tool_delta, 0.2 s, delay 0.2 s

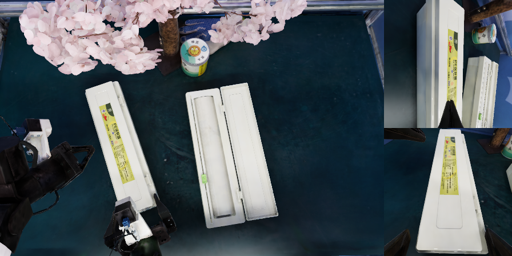R -125 677 24, -32 51 80, 92 -2 38, 91. L -231 630 147, 46 65 61, 66 -71 26, 0. Camera 769, 0 95 30, 100 0 0

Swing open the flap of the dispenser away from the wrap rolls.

R501499501500500501498 L500500500500500500500
